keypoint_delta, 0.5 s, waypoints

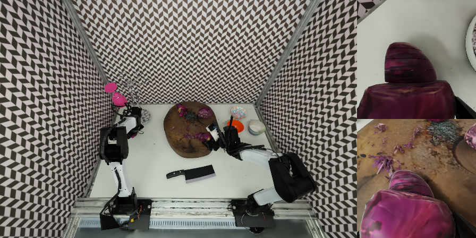R 165 779 463, -57 59 58, 72 1 69, 83. L -340 833 557, -43 86 27, 64 8 77, 83. Camera 882, -2 78 62, 100 2 0

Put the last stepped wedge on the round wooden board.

R500501500507499506492499492 L573452486519491509509501547
